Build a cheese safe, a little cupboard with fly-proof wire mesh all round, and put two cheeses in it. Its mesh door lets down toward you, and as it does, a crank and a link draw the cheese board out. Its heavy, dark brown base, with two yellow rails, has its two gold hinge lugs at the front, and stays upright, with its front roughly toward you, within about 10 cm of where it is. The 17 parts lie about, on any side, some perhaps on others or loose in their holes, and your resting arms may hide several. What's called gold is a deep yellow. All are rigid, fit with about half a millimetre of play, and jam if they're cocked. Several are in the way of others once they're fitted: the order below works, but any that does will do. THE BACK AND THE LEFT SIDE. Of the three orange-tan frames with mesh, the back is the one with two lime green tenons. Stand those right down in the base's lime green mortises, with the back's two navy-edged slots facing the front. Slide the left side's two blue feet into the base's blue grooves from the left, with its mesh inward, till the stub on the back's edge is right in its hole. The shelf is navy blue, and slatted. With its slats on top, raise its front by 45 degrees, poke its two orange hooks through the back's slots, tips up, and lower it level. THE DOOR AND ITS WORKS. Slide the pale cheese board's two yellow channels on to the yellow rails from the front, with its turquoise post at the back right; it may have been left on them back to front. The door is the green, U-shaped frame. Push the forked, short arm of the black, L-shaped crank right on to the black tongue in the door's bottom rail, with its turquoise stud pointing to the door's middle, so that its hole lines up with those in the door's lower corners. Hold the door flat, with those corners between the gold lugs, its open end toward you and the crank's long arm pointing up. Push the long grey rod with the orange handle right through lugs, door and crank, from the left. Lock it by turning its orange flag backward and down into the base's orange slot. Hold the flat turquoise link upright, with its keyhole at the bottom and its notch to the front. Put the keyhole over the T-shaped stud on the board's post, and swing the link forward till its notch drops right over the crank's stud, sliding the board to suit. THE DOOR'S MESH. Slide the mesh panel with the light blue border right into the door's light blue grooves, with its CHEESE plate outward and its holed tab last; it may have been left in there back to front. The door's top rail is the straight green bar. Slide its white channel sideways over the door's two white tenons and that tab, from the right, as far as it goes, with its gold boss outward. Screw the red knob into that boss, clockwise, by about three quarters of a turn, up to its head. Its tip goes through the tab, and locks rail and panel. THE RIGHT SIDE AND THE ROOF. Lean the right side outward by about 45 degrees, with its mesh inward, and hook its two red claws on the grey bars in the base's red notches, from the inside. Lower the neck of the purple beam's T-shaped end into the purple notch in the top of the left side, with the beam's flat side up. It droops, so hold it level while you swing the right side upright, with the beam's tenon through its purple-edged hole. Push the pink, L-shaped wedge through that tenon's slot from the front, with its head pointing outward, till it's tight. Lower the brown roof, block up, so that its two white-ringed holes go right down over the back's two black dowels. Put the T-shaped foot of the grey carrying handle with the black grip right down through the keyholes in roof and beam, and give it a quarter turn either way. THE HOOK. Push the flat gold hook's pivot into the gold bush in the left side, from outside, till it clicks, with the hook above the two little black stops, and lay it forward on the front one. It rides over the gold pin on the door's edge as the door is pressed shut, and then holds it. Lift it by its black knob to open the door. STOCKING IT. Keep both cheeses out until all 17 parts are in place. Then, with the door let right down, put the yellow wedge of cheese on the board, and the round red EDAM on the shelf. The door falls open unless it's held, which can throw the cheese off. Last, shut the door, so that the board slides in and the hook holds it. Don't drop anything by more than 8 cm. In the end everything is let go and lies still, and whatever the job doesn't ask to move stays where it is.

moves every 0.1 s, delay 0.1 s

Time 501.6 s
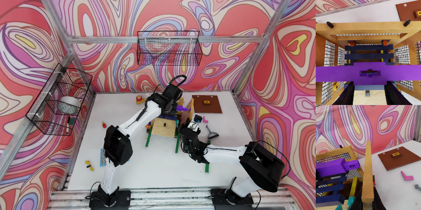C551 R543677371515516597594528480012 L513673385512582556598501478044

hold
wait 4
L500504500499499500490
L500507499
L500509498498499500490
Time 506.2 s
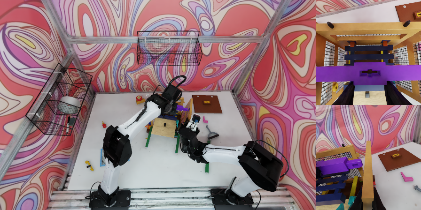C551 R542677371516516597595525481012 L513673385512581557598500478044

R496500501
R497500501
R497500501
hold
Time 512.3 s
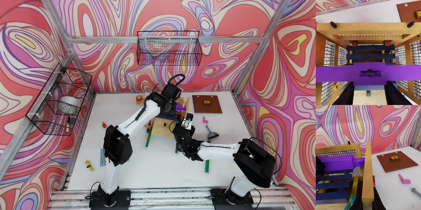C551 R536676372518517597598510480012 L514674384516584551597495477063

R502501499 L494497504503497503500
R503501499501502503490 L491492506505496505500
R504501499501502503490 L489492507506495506500
R503501499501501503490 L486474495506495505500
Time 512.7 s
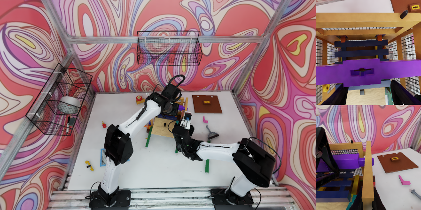C551 R536676372518517597598509480012 L515675383518585549597493475063

R503501499501501503490 L483456484506496505500
R503501499501501503490 L466446480503497503500
R503501499501501503490 L451439479501499501500
R502501499 L441450484496501498460
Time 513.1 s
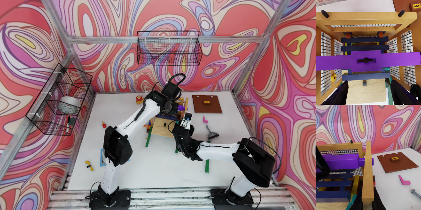C551 R536676372518517597598510480012 L512669379516586548597495476063

L439467491492504497460
L449485493490506498460
L456498492487510496476
L461502490486512493488
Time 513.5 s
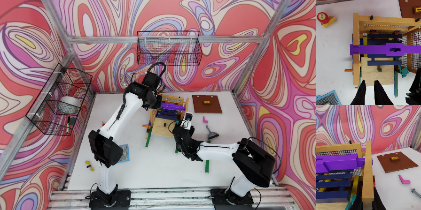C551 R537676371519516597597511479012 L494659379521589541597488479006

L464505493486513489500
L466509495486513487500
L474515498486513484500
L481521499486514483500
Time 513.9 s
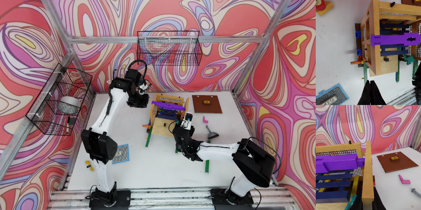C551 R537676371519516597597511479012 L480661379534590526593472475000

L488524500488513481500
L491523501489512479500
L495523503492510478500
L498527504492509477500
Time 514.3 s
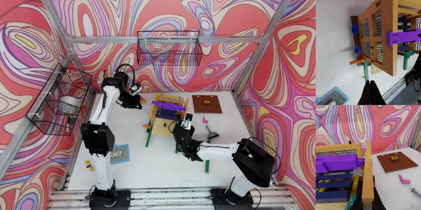C551 R537676371519516597597511479012 L474670383555583510582449473000

L502531506493507476500
L506532510494506475500
L510534513497504475500
L513535516499503474500
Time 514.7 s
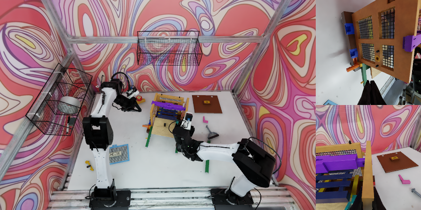C551 R537676371519516597597512479012 L473680385571570502569431476000

L512524511500502480500
L515523513502501482500
L518523513503500483500
L520527514502500483500
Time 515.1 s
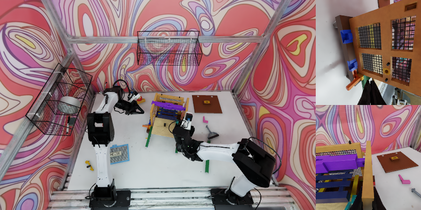C551 R537676371519516597597512479012 L476690390584555500554419477000

L527530512501499486500
L534529510500499489500
L537521506501500491500
L529510506502500493500
